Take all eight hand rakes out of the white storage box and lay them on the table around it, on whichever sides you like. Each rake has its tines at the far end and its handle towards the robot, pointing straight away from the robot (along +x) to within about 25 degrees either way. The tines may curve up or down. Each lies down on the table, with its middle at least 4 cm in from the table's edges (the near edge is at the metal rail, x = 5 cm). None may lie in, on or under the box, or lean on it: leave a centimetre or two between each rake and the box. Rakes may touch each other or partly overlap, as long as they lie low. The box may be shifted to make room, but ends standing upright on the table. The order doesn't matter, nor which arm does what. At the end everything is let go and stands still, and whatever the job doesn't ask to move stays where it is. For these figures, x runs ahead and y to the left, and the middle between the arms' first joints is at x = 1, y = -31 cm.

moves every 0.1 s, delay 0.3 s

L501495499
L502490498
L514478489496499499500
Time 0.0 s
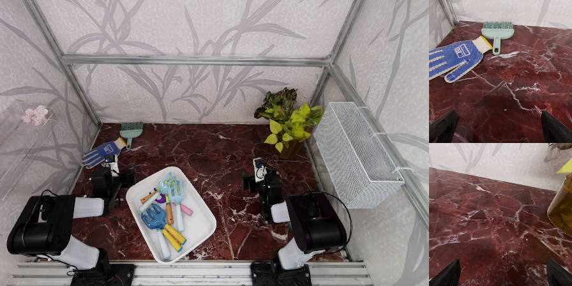C549 R548698383484537592597488521094 L403702382492547588599497511094

L525468481493499499500
L543470469487498498500
L551483458481495498500
L552505446473492498500
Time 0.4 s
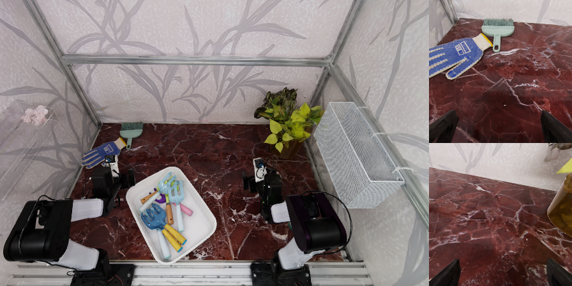C549 R548698383484537592597488521094 L407697379493550587600498509094

L548518439468489500500
L542518437468487501500
L541513437470486502500
L540512438471485503500
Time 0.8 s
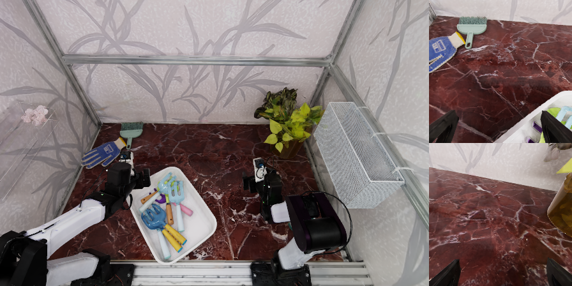C549 R548698383484537592597488521094 L431690368500563578600495504094

L539511438472484504500
L538508439473484504500
L538505441475485504500
L532503446477486504500
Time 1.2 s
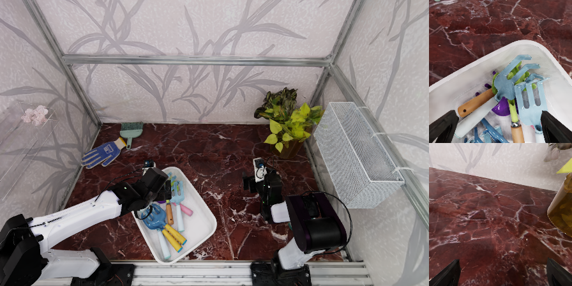C549 R548698383484537592597488521094 L453692351499582557600496509094

L527502451479488504500
L512502463483490505500
L502501474488492505500
L493501483492494505500
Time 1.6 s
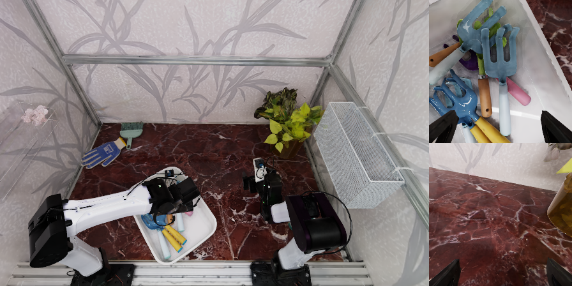C549 R548698383484537592597488521094 L470693336495593538599499517094

L490500490495496505500
L492499493497498504500
L493499495498499504500
L493498495498499504500
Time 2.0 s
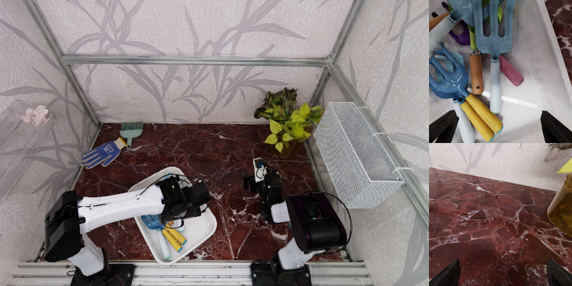C549 R548698383484537592597488521094 L473693331493595529597500523094

L493498496498499504500
L495499496499500504500
L496500497
L497500498
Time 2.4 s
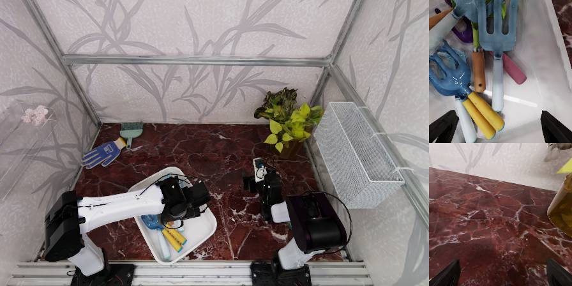C549 R548698383484537592597488521094 L472693331491596528597502524094

L498500501
hold
L500499502
L500500502
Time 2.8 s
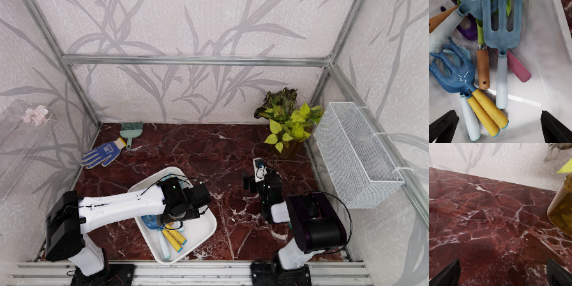C549 R548698383484537592597488521094 L471693329489596527597505523094

L500500502
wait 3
L501503501500500500460
L502506500500500499460
L502516501500500499460
L502526502500500499480
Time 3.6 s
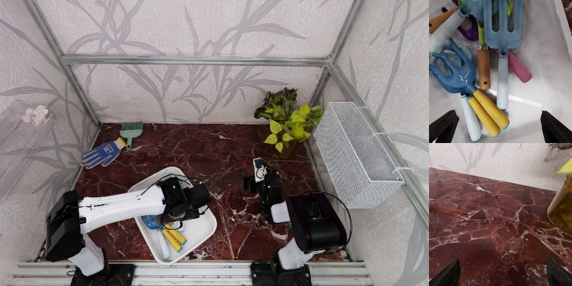C549 R548698383484537592597488521094 L471693330489596527597505523085

L500539503500500500490
L501545504
L502542507
L503537510
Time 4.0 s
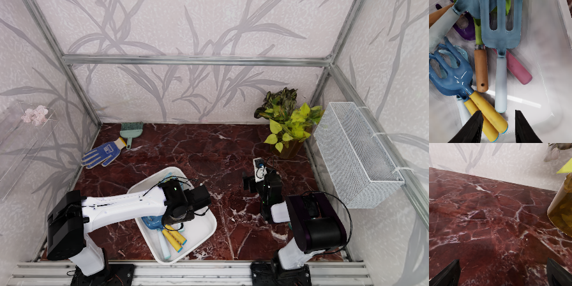C549 R548698383484537592597488521094 L471699330488596527597505523036

L503528511501501497500
L502522510501501497500
L501515507
L500510504
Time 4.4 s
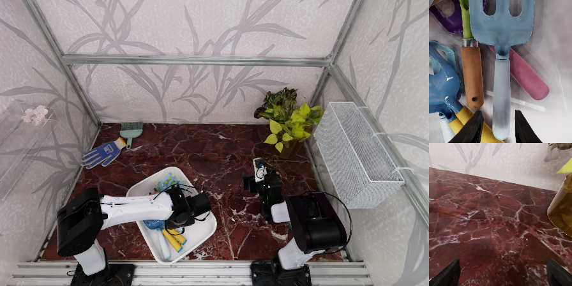C549 R548698383484537592597488521094 L471711331487596527597506524036

L499507501
L498506500
L497506500
L496506499
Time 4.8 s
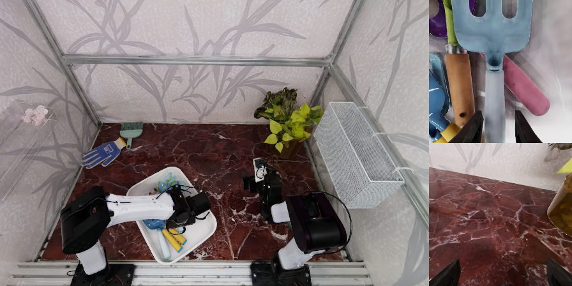C549 R548698383484537592597488521094 L472713333490595528597504524036

L495506499
L496505499
L498503499
hold
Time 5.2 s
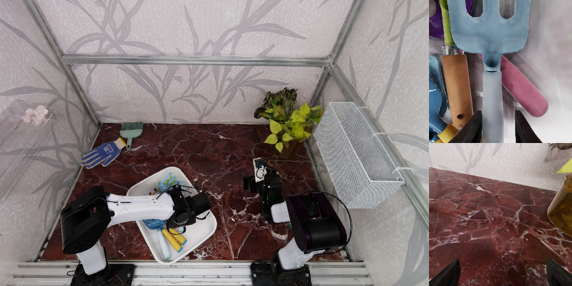C549 R548698383484537592597488521094 L471714333490595528597504523036

hold
hold
hold
L500500499500500500464
